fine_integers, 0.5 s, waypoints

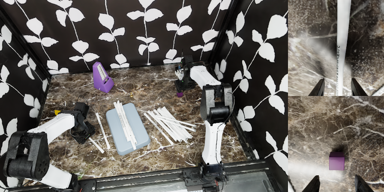R 464 -292 72, 23 5 -97, 20 -98 0, 53. L 242 259 20, 0 0 -100, 70 -72 0, 40. Camera -117 -30 879, 57 -3 -82, -10 -99 -3
46421,-29160,7249,-30776,-3025,-3639,5255,24225,25878,2034,29087,11822,-33,4005

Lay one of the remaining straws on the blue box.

46414,-29153,7267,-30795,-3018,-3634,5233,24223,25878,1222,29102,11873,-110,4104
